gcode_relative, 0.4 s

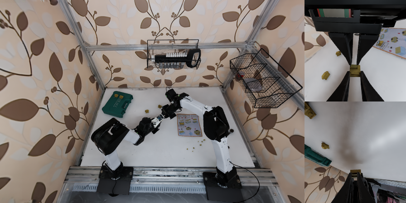R 361 37 88, -7 52 -85, -74 -60 -30, 13. L 335 64 80, 73 -53 -43, -67 -67 -32, 24. Camera -135 51 881, 63 7 -78, 7 -100 -4

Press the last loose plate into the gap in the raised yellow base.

T1 G91 G1 X-0.1 Y1.6 Z-7.8 A0.0 B0.0 C0.0 S7.9
T2 G91 G1 X1.2 Y0.2 Z1.5 A-0.2 B-0.4 C0.0 S0.0
